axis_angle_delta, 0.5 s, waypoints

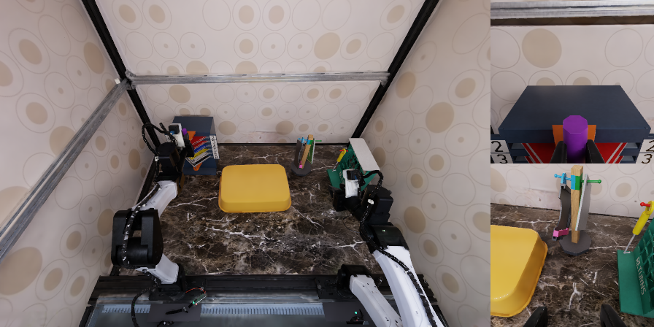R 287 -286 236, 90 15 -41, 17 -99 0, 40. L 508 306 301, 100 -3 -2, -3 -100 0, 17. Camera -123 54 879, 64 0 -77, -1 -100 -1

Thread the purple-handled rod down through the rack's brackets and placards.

right position: 0.0 0.0 0.0; gripper: 4.0
left position: 0.3 0.0 -1.6; rotation: -0.05 -1.00 0.00 1.0; gripper: 1.6
